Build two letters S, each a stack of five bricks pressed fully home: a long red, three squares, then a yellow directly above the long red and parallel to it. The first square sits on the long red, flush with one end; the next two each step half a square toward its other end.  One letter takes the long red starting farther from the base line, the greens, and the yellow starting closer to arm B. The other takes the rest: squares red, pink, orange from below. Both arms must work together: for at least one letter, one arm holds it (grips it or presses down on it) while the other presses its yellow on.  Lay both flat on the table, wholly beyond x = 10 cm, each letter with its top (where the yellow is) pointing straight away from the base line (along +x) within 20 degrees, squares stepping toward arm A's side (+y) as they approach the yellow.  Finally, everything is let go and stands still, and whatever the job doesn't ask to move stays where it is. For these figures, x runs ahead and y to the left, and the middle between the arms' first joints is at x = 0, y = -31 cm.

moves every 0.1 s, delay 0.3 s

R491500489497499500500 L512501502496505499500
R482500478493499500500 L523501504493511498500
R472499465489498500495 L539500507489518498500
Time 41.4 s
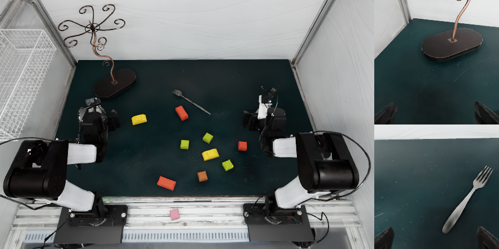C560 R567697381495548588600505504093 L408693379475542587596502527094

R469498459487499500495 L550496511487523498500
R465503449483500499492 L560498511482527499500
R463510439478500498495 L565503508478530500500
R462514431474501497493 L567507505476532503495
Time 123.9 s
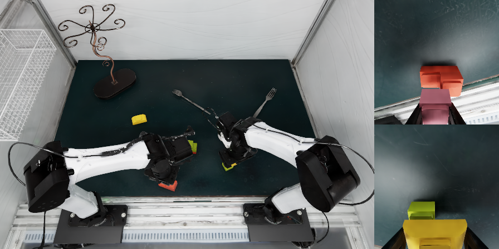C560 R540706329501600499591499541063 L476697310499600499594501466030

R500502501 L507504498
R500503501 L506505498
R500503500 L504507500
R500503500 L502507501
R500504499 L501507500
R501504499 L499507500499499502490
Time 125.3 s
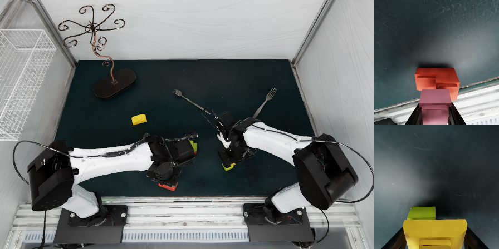C560 R539707330501600500591499541063 L478699310499600499594501466030

R503512496
R503508496
R503504495
R503504496
R503504496
R503504496
R503504496
R503504496
R503504496
R503504496
R503504496
R503504496
R503504495
R503504496
R503504496
R503504496
R503496496 L501500500
R503488496 L501502500
R500480494 L501503500
R499472493 L501503500
R496471497 L501503501
R495474501503500502490 L501504501
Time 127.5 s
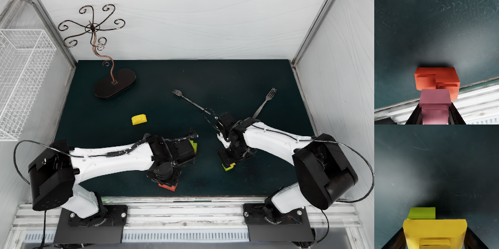C560 R540707328502600497591499541063 L478699310498600498594501466030

R497486501 L501504501
R499494502 L501505500
R499499503 L500506500
R499503504 L500506500
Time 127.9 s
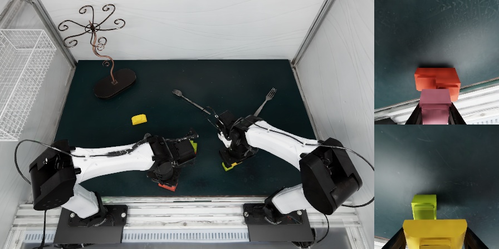C560 R540702327502600497591499541063 L478699310498600498594501466031

R499504503 L499507500
R499503504 L498508499
R498500504 L497512499
R498499504 L497516498
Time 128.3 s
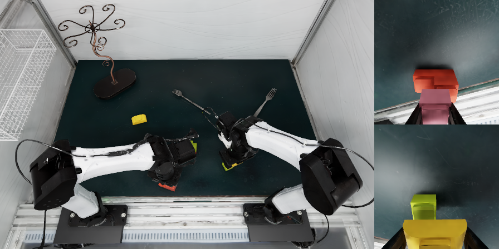C560 R540704327502600498591499541063 L479700310499600499594501466031

R499498503 L497514498
R499498502 L496512498
R499498502 L496508498
R499498502 L496504498
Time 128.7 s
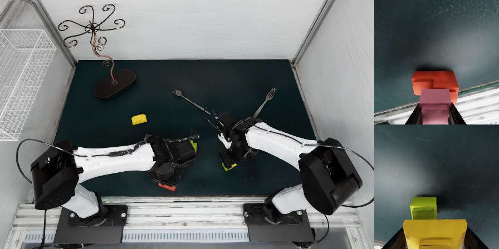C560 R540704328501600499591499541063 L479701310499600499594501466031

R499498502 L496504498
R499498502 L496504498
R499498502 L497504499
R499498502 L497504499
R499498502 L497504499
R499498502 L497504498
R499498502 L497504498
R499498502 L497504499
R499499501 L497504499
L497504499
L497504498
L497504498
L497504498
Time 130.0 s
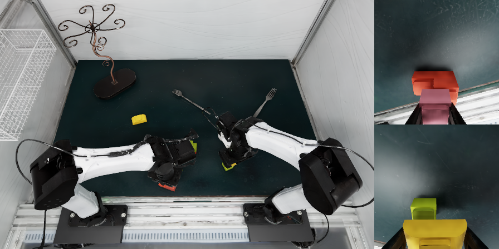C560 R540704328501600499591499541063 L479701310500600499594500466031

R501502501 L496495498
R501504501 L496487498
R501505501 L495479501
R501507500 L494472503
R501507499 L498471504
R502507498 L500473505502500497490
R503506497 L500484502
R503506496 L501492501
